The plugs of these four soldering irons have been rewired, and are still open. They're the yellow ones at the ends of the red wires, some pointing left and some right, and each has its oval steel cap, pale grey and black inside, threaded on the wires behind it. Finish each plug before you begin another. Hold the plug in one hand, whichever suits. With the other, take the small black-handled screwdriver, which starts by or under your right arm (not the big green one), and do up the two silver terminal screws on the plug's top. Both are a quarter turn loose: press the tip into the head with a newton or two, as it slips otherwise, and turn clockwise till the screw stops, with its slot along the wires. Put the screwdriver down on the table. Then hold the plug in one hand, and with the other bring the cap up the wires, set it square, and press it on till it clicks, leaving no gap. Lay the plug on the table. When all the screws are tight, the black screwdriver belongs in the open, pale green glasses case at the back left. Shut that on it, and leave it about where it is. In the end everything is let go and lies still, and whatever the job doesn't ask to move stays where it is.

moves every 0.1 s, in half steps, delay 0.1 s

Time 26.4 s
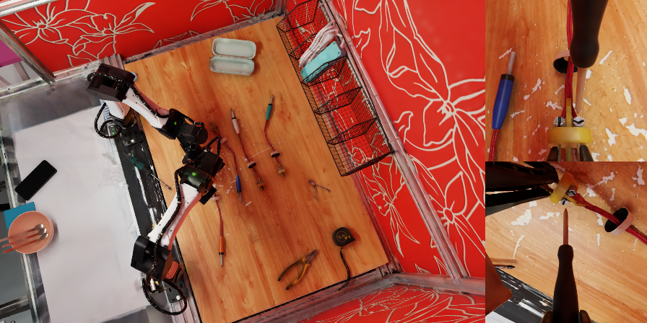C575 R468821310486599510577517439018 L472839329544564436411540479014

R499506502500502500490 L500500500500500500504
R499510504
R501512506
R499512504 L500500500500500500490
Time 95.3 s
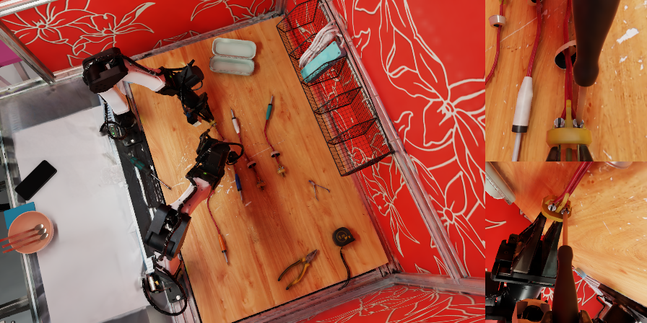C575 R469827364477549584451569447018 L474840383564560452424555466014

R491478489500518514490 L498500492
R488476482497512508490 L497504493498502503490
R487484487497506505490 L495512497
R488490492495502504490 L493518503503496507504
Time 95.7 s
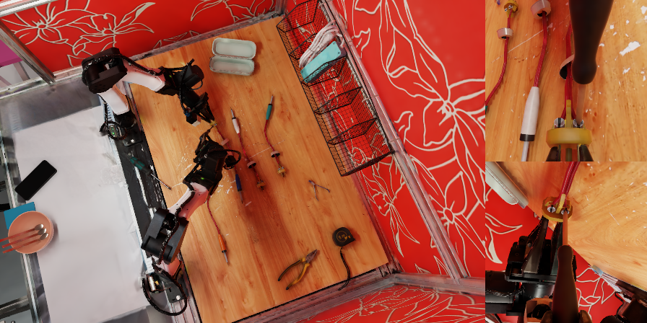C575 R469824362482546587443567452018 L475837382565556448425557467014

R488496497 L493522507506494509500
R489496498 L492522509505494511500
R489496498 L492522509506494509500
R488496500 L492522509504494508490
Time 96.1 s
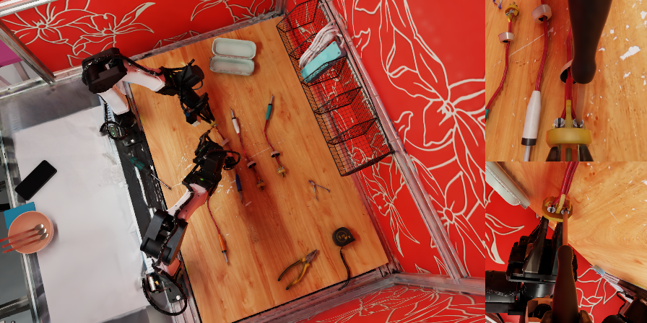C575 R469824362482546587443567453018 L475837381565555448425557467014

R488496500 L492520509504494508490
R491496499 L493518510504494508504
R493494500 L497516512506494506500
R497492501 L500512512505494503500
